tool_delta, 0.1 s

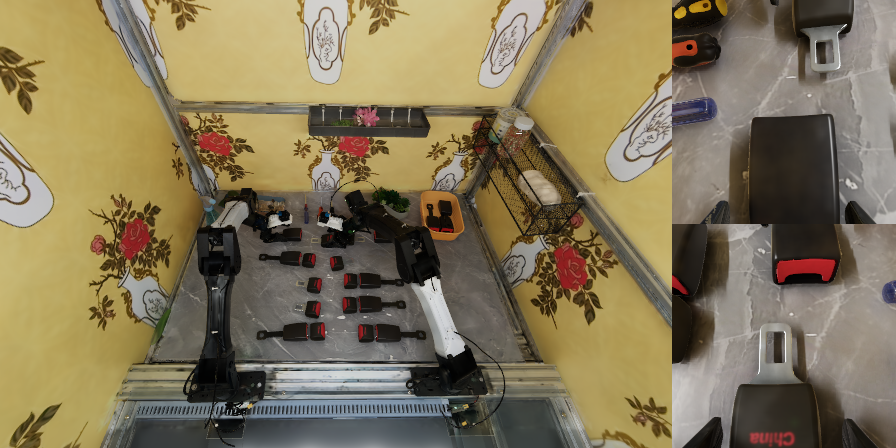R -11 870 630, -69 72 5, 7 0 100, 67. L -184 871 657, 73 68 10, 0 15 -99, 65. Camera 899, 1 78 63, 100 -1 0

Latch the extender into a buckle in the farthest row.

R492497507501498501501 L497505503499501497501
